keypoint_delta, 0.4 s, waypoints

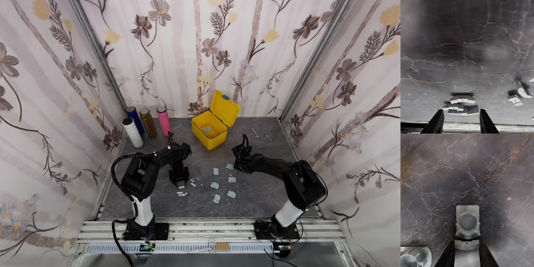R 257 872 463, 14 90 42, 94 1 -35, 28. L -98 863 348, 8 94 -33, 97 0 24, 41. Camera 897, 1 77 63, 100 -1 0

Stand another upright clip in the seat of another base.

R501501503506501498497501501 L500513501496501499504501501
